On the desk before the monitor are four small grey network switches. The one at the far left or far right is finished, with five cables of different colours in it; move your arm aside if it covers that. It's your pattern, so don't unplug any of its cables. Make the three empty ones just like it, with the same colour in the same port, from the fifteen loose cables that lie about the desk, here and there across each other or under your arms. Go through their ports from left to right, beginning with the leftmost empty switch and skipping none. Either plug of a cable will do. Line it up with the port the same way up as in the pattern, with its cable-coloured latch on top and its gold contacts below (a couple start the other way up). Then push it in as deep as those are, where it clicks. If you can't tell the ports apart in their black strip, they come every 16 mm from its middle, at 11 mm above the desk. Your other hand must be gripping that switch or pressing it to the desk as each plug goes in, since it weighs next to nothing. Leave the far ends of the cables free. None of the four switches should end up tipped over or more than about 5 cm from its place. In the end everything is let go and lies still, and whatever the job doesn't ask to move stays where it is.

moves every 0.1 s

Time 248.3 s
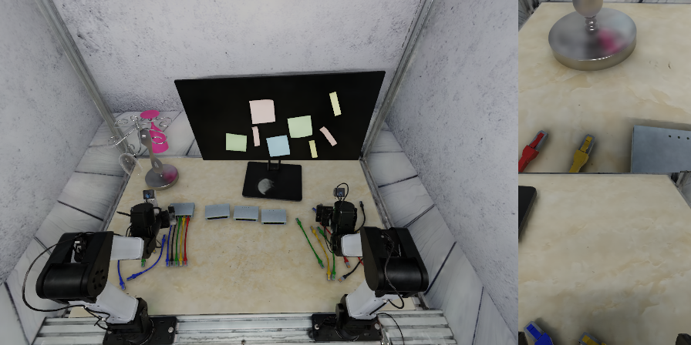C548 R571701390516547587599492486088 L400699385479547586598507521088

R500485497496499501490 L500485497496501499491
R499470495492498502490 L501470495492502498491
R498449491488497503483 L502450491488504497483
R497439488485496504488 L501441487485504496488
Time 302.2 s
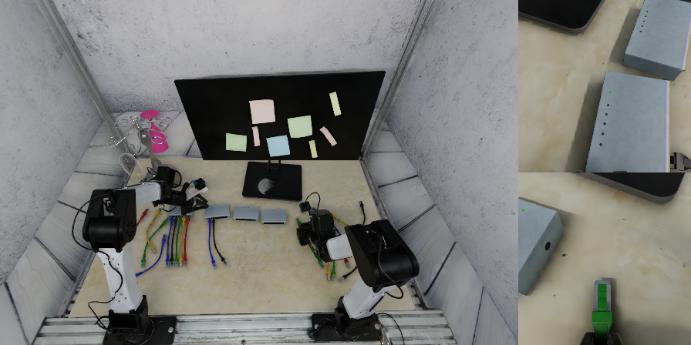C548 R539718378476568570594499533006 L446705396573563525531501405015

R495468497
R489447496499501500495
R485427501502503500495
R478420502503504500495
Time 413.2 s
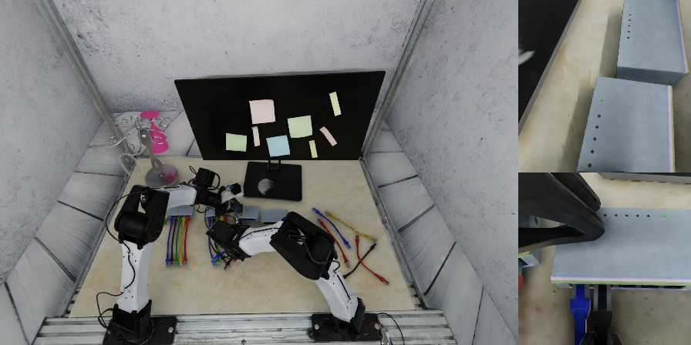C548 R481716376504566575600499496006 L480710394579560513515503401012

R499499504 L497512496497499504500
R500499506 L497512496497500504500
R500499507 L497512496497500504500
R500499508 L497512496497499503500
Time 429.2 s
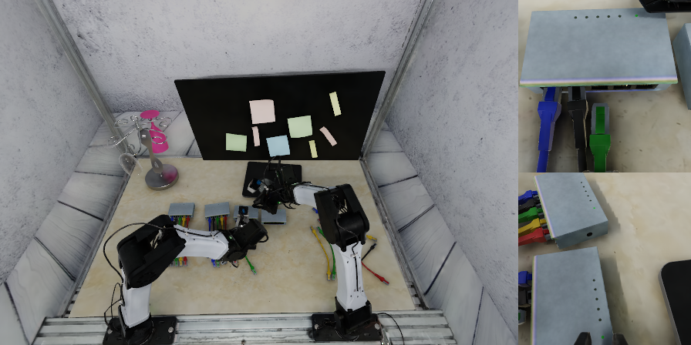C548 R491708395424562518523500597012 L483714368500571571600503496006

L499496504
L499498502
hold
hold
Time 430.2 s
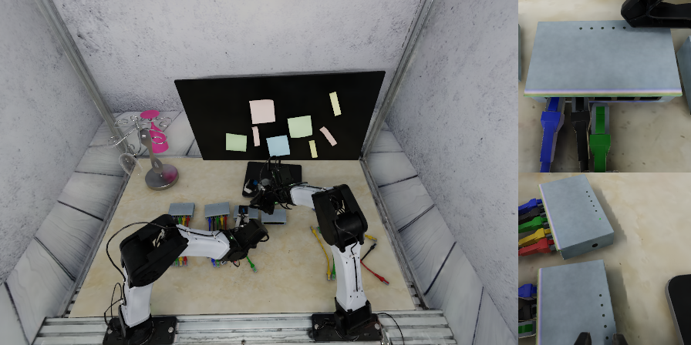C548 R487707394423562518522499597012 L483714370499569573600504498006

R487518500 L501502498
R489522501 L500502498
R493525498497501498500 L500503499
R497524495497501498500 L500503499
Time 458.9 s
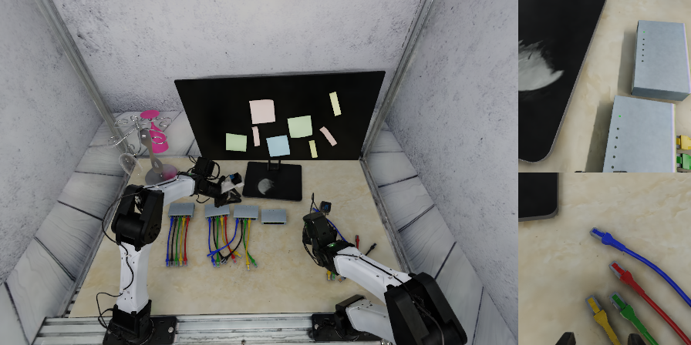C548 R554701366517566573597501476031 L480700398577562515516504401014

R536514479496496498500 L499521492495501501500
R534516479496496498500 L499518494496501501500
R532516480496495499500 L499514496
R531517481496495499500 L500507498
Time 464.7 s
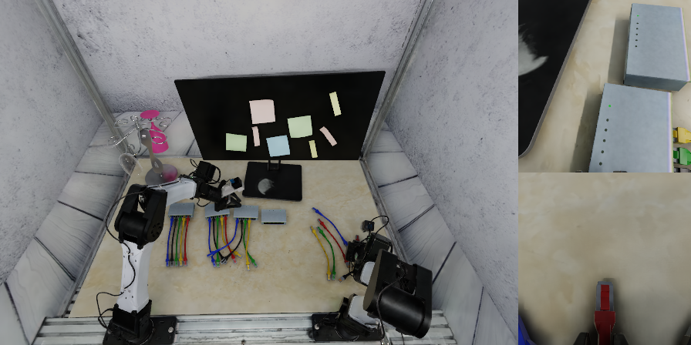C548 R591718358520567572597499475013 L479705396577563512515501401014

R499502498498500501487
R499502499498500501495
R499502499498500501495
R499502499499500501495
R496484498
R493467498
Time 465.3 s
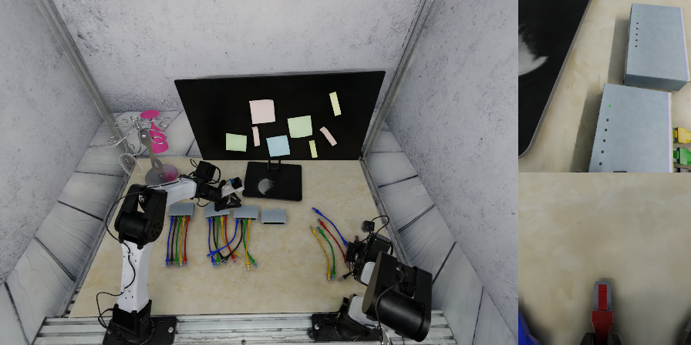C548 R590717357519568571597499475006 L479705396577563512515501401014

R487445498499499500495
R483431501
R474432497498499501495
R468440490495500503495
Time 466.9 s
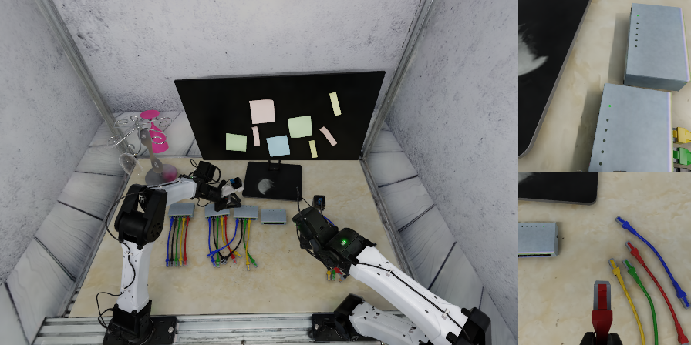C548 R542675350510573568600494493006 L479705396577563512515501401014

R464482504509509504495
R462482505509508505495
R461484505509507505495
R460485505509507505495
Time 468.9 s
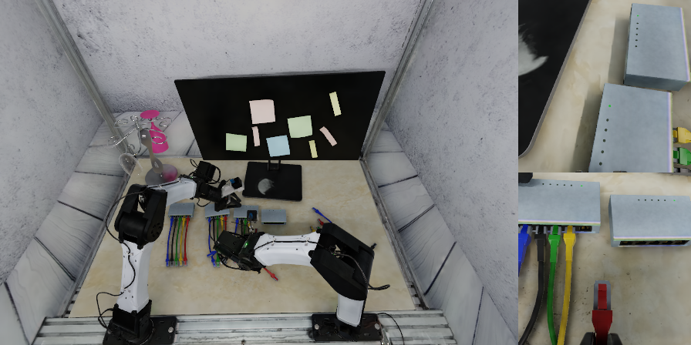C548 R496704358511571570599491493006 L479705396577563512515501401014

R486519523506498507495
R486513523506498507495
R486508524505498507495
R490510525505499506495
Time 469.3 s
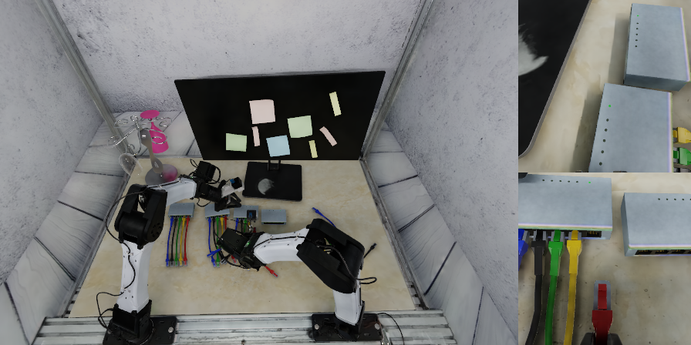C548 R494710363509570571600493494006 L479705396577563512515501401014

R493510521504499504495
R493506518504499504495
R492502517504499504495
R492500517504499504495
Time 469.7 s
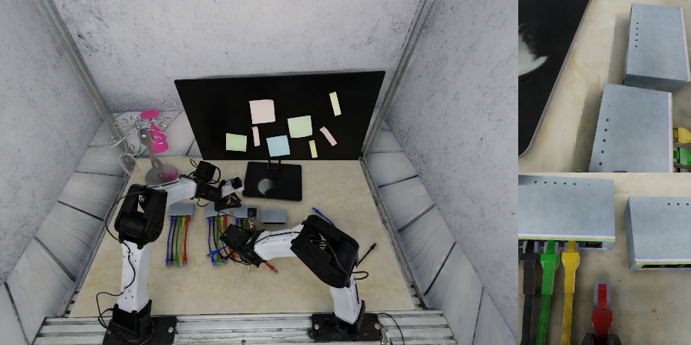C548 R495714368508570571600494495006 L479705396577563512515501401014

R493500516504500504495
R492499516504500504495
R491498516504500505495
R491496516504500505495
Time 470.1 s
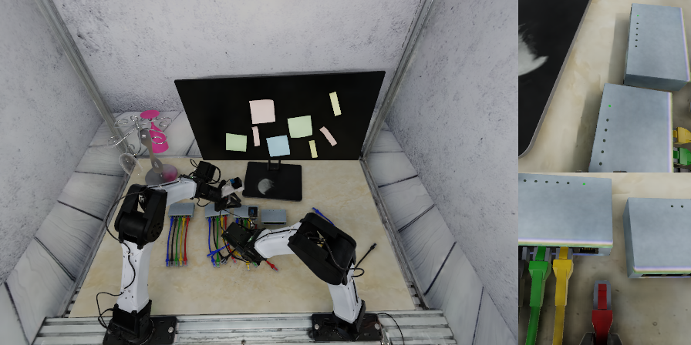C548 R495716370509571570600493495006 L479705396577563512515501401014

R490494514505500505495
R489492513505500505495
R488492511505500505495
R489492510505500505495
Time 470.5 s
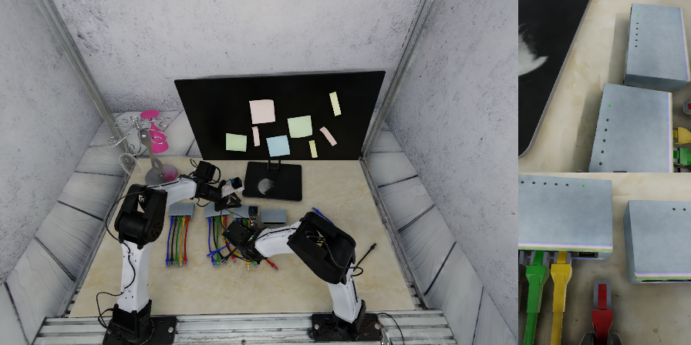C548 R496717371508571570600493496006 L479705396577563512515501401014

R489492510505500505495
R489492510505501505495
R491493509504501504495
R494494507503501503495
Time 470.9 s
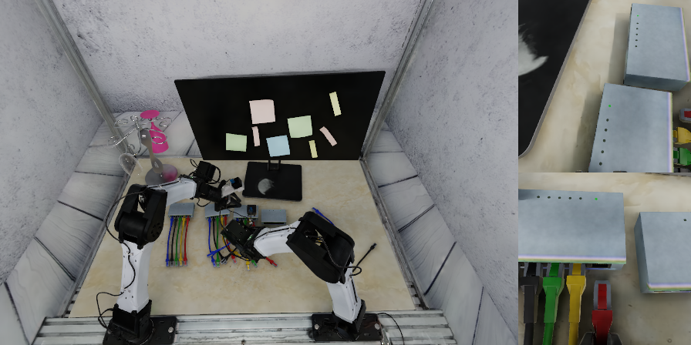C548 R493715372506569572600496496006 L479705396577563512515501401014

R498496504
R501499502
R501499501
hold
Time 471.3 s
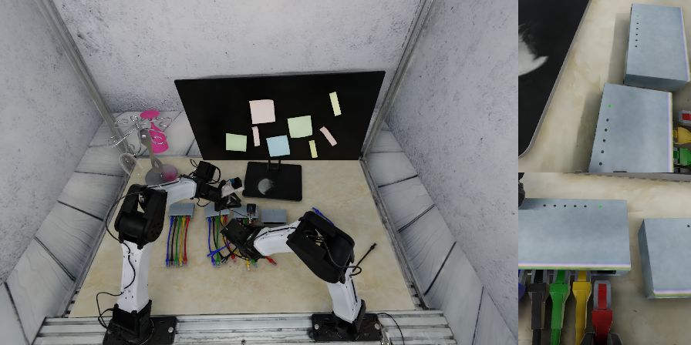C548 R492715373505568573600498495006 L479705396577563512515501401014

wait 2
R502501500
R502501499
R502504500502500500495 L514502499
R501506500504500500495 L525504499
R501507500504500501495 L525504500
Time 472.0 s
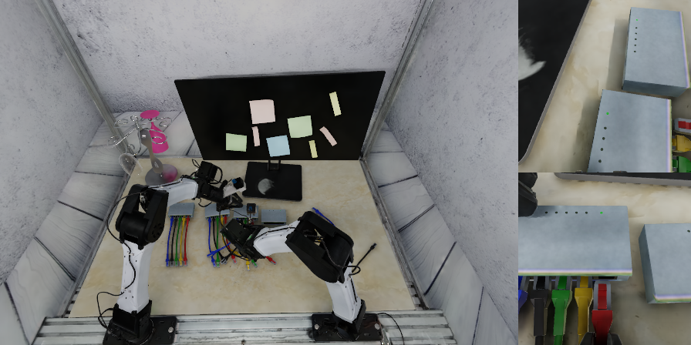C548 R492715374505567574600499494006 L482705395577563512515501401014

R503508498 L526510500
R503505497 L521514505
R502504497 L518517507
R502504496 L515516507
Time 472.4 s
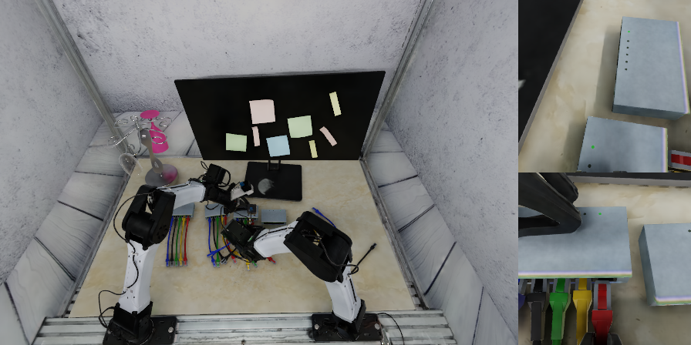C548 R492715375505565576600500494006 L488708394577564511514500401014

R503504497 L511513505
R503504499 L507510504
R502502501 L504511502
R500501502 L501515499
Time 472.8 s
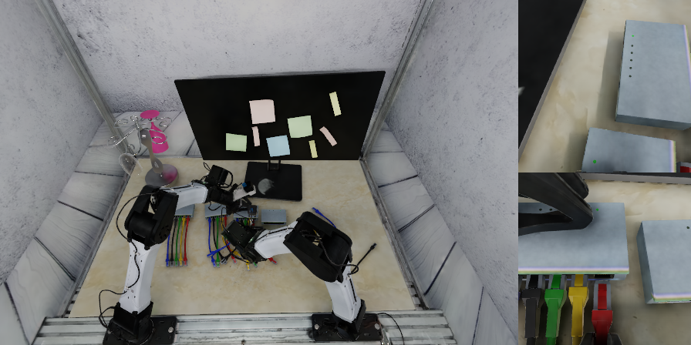C548 R493716374505565576600499495006 L490709395577563512515501401014

R500501503 L500517495
R500501502 L501514497
R500501502 L501513497
L500513496498499502500
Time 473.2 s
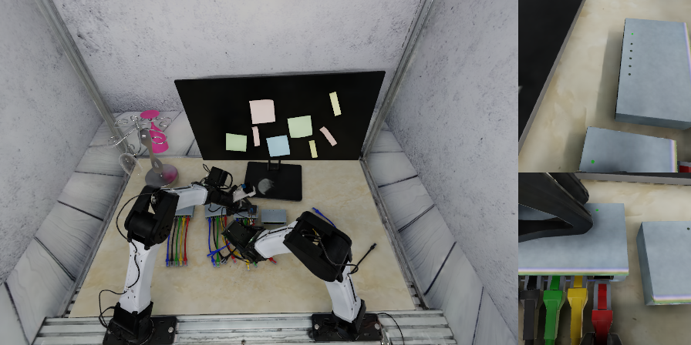C548 R493716375505565576600499495006 L490710395578562513515502401014

L500513496498499502500
L500513496498499502500
L500513496498499502500
L499513496498499503500
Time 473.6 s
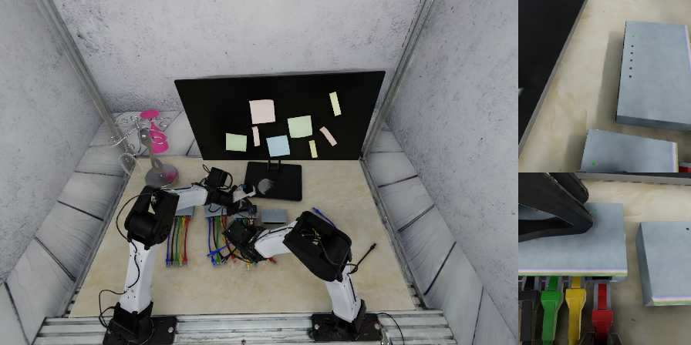C548 R493716375505565576600498495006 L491710395579560514515503401014

L499513496498499503500
R498499502 L499513496497499503500
R498499504 L499512495497499503500
R498499504 L499512495497500503500
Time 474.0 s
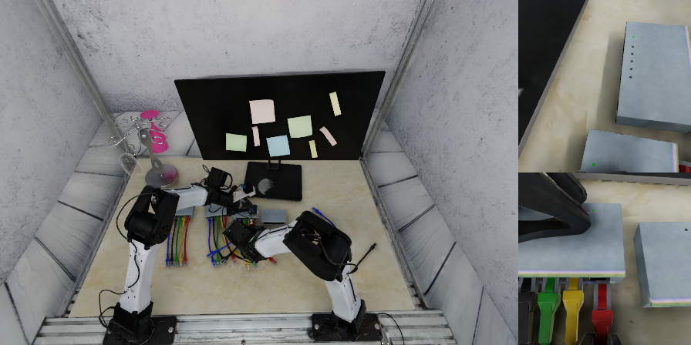C548 R493716375506565576600498494006 L491710395579560514515503401014

R497499503 L499512495497500503500
R496498502 L499512495498500503500
R496498502 L499512495497500503500
R496498502 L499512495498500503500
R496498502 L499512496498500503500
R496498502 L499512495497500503500
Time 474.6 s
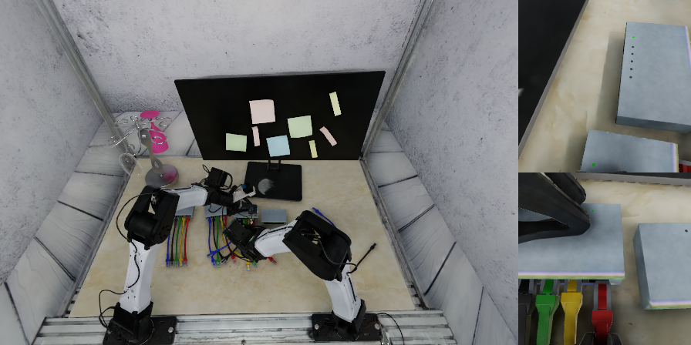C548 R494717375506566575600497495006 L491710395579560514515503401014

R497498502 L499512495497500503500
R497498501 L499512495497500503500
R499498501 L499512495497500503500
L499512495497500503500
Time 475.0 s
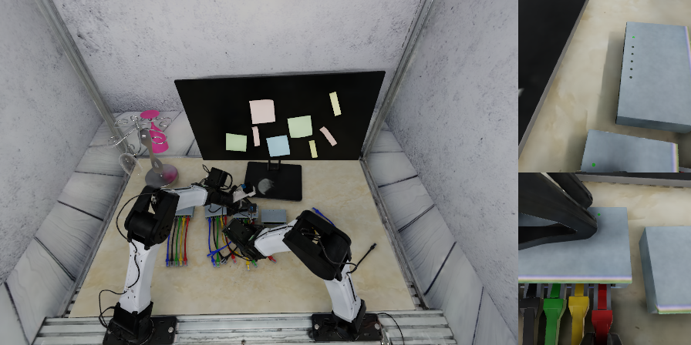C548 R493716376505566575600499495006 L491710395579560514515503401014

L499512495498500503500
L499512495497500503500
R502500500 L499512495497500503500
R503500501 L499512495497500503500
R503500502 L499512495497500503500
R503499504 L499512495497500503500
R503499506 L499512496498500503500
R502499507 L499512496498500503500
R501499508 L499512495497500503500
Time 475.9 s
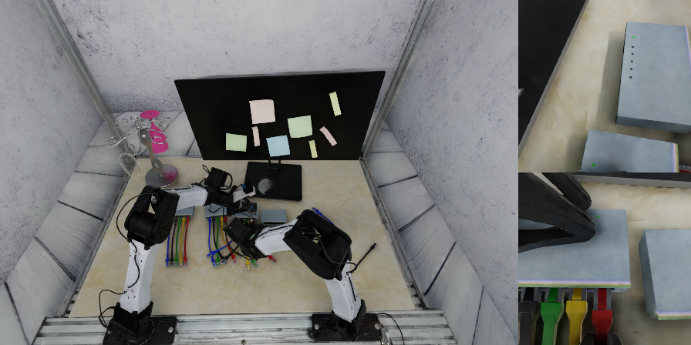C548 R493716377504566575600499496006 L491710395579560514515503401014

R500500509 L499512495497500503500
R500499507 L499512495497500503500
R500499506 L499512495497500503500
R501499503 L499512496497500503500
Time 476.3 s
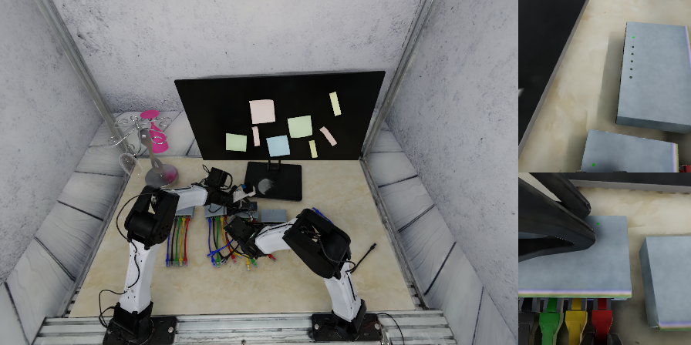C548 R493717378504566575600499495006 L491710395579560514515503401014

R500499502 L499512496498500503500
R500499502 L499511496498500503500
R500499502 L499511496498500503500
R500499502 L499511496498500503500
R500499502 L499511496498500503500
R500499502 L499511496498500503500
R500499502 L499511496498500503500
R500500502 L499511496498500503500
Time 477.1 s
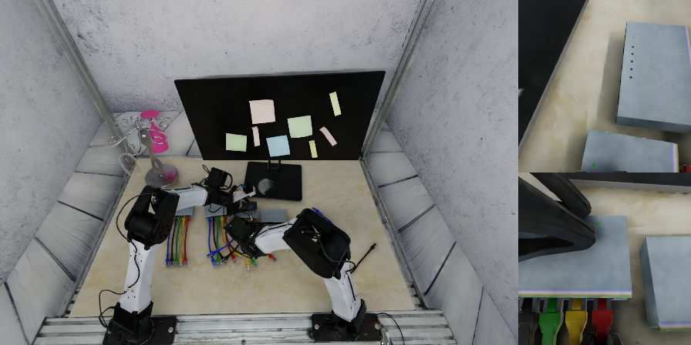C548 R493717378504566575600498495006 L491710395579560514515503401014

R500500502 L499511496498500503500
R500499502 L499511496498500503500
L499511496497500503500
L499511496497500503500
R500500500501500500514 L499510496497500503500
R500500499501500500510 L499508496497500503500
R502499498501500500511 L499506496497500503500
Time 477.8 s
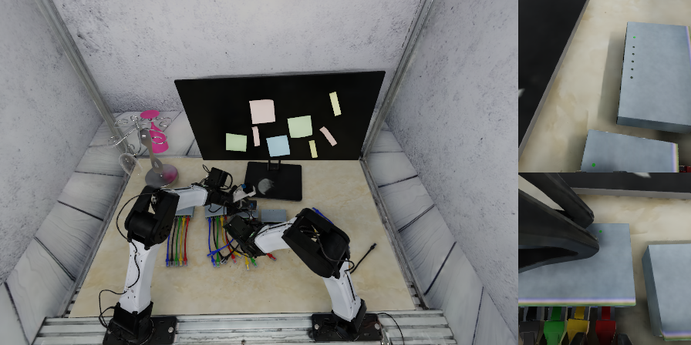C548 R492716380504564576600500495016 L491710395579560514515503401014

R505500494 L499504496497500503500
R506490491498499498500 L499484498497500503500
R505478489498499498500 L499464500498500503500
R514471491498495498500 L499465500
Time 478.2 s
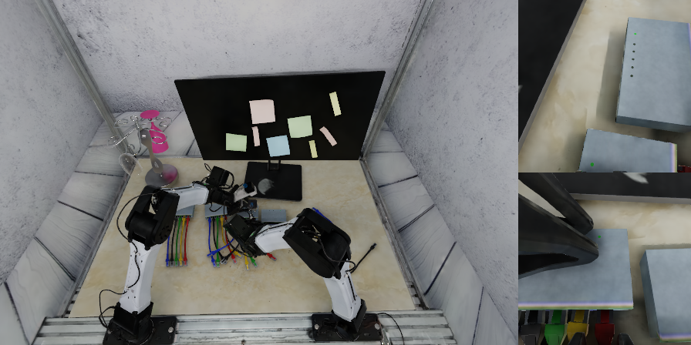C548 R493713380504564577600500495018 L491710394575565513516500401014

R523465493498490498500 L499466501
R535473495497487498500 L499467503502501496500
R541487493495484496500 L500466505504501495500
R538498492494481496500 L502468508505501494500
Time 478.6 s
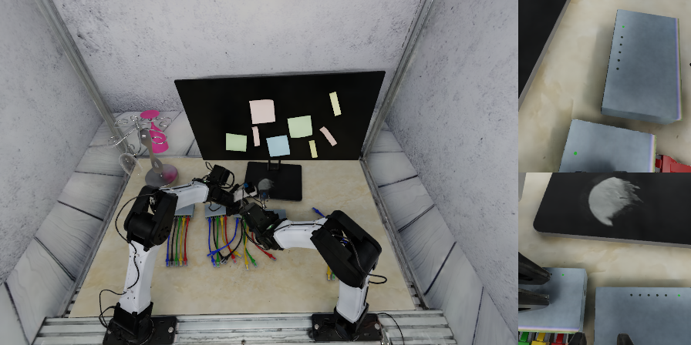C548 R505703383500562578600500500018 L490708392573568510517496401014

R533501491494478497500 L504470510506501494500
R530500492495477499507 L505478509506501494500
R528499493496476500507 L502489505503501496500
R526500492496476500506 L500498503
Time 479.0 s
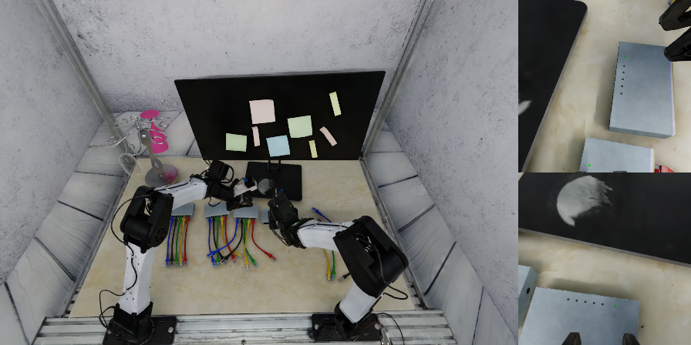C548 R517703385493564576599498511024 L491701394576564512515500401014

R524502491496475501500 L499502502
R523503490496474501505 L506505497501499499500
R522504489497474501500 L513508491500498500500
R521505488497474501500 L515514487499497500500
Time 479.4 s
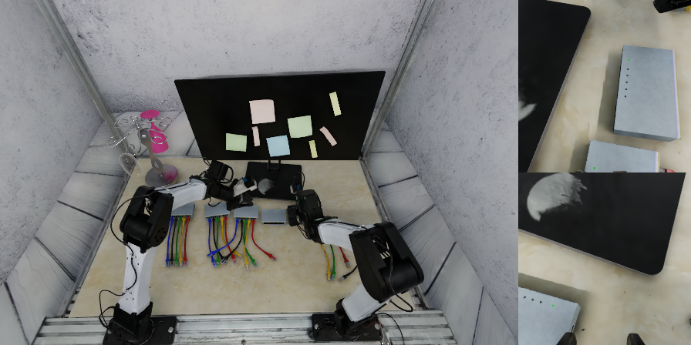C548 R533702389483566573597496526029 L492701394577562513516501401014

R519506487497473502500 L515517486499496501500
R518507487497473502500 L510513491500496502500
R517509486496473502500 L505507498500495502500
R515512485495472503500 L501503502501496502500
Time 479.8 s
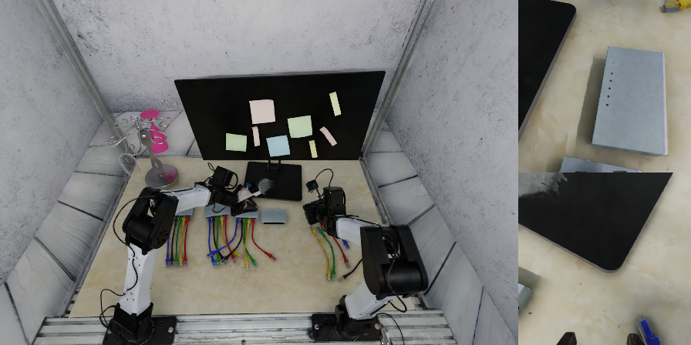C548 R547703391473566571592494540029 L495705391578562513516500401014

R514514487495472503500 L500503501500496502500
R501512485495477504500 L499504500500497502500
R496512483495478505500 L499504499500497503500
R493511483495480505500 L499504498500498502500
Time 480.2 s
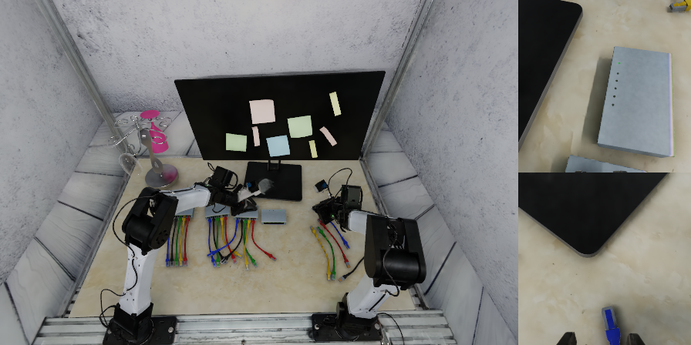C548 R555705392466567566586493551029 L495705391577562515518501402014

R498511485495481506500 L500503498
R497510484495485506500 L500502498
R492510483495486506500
R488510482494487507500
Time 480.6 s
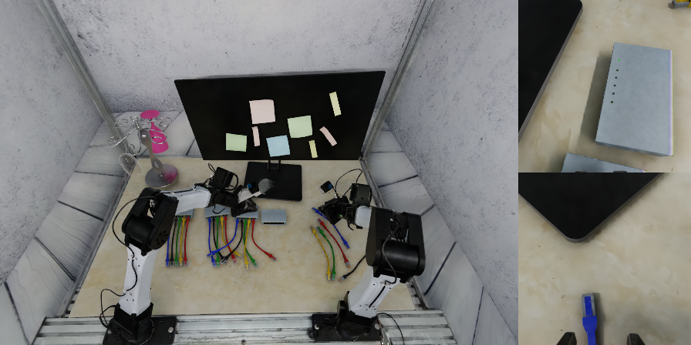C548 R560707393460567562580492560030 L495705391576563516520501402014

R488509484494488507500
R489508484494489507500
R489507484495490507500
R488507483495490508500
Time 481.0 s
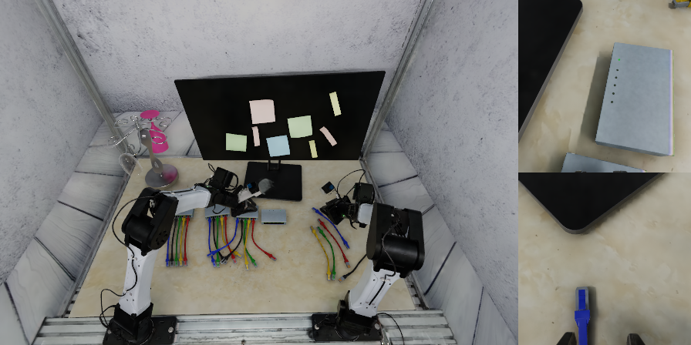C548 R562709393458568560576491564030 L495705391576563516520501402014

R488508483494491508500
R486506484494492508500
R484504484494493508500
R481502484495494508500
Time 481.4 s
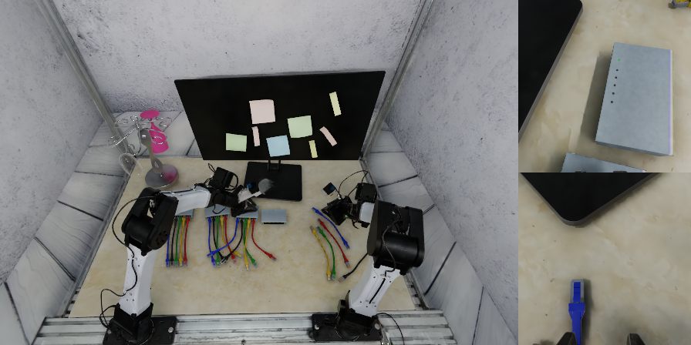C548 R564711393456569558574491566030 L495705391576563516520501402014

R481502484495494509500
R482502484494495509500
R482502484494495509500
R484502485495496508500
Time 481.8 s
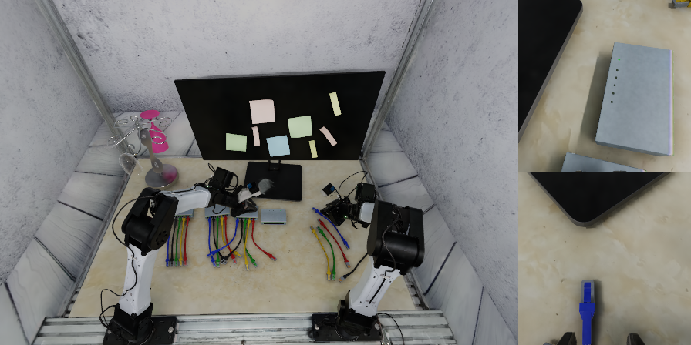C548 R562711392453568556573495568030 L495705391576563516520501402014

R487501488496497506500
R492501491497498504500
R495502493498499502500
R497501496
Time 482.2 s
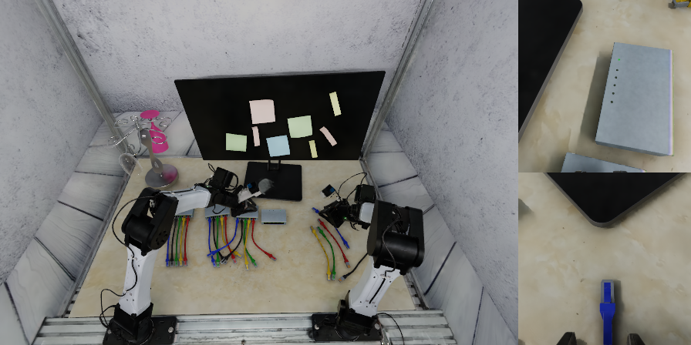C548 R560711389449568553572500570030 L495705391576563516520501402014

R499500498
hold
R501498502
R501498502
R501498502
R501498502
R501498502
R501498501
R501498502
R500498501
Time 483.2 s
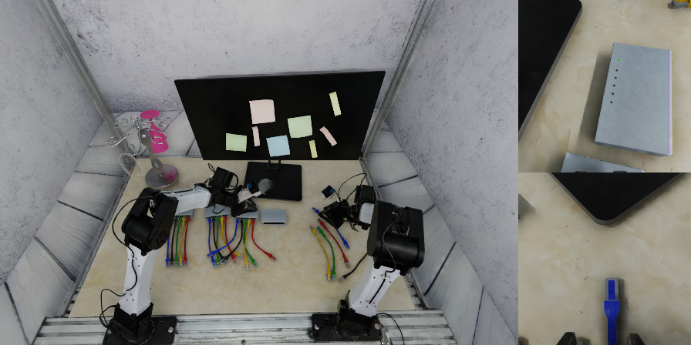C548 R559711389448568552572501570030 L495705391576563516519501402014

R500499501
hold
hold
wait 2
R500507502
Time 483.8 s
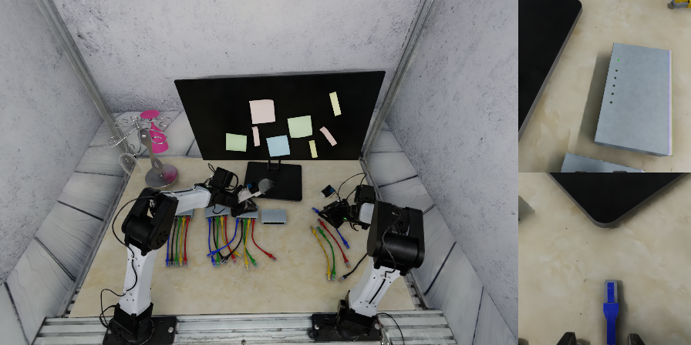C548 R559711389448567553572500570030 L495705391576563516519501402014

R500512503
R500515504
R500519503
R500518501
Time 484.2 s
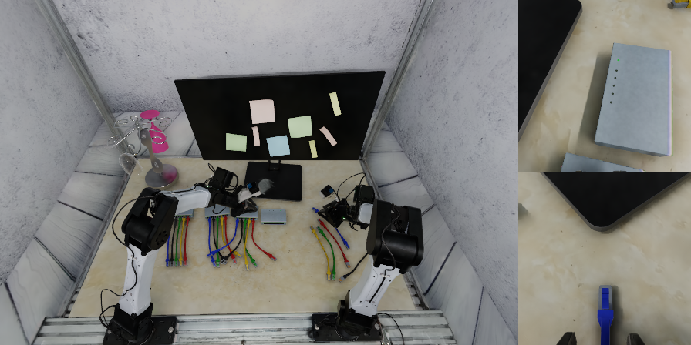C548 R559712391449566554571498570030 L495705391576563516519501402014

R500518501497500501500
R500518501497500501500
R501519501497500501500
R501519502
